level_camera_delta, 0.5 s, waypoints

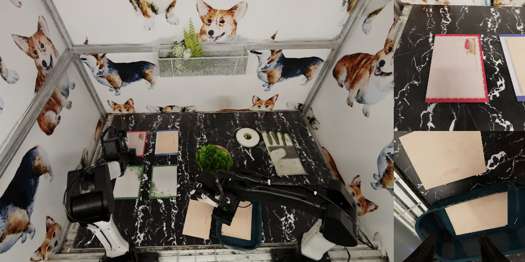R 95 772 258, 0 100 0, 46 0 89, 54. L -323 829 562, -2 66 75, 100 -1 4, 0. Camera 894, 0 77 64, 100 1 0

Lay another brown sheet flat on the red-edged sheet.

R439506497501383500499 L500500499500500501500
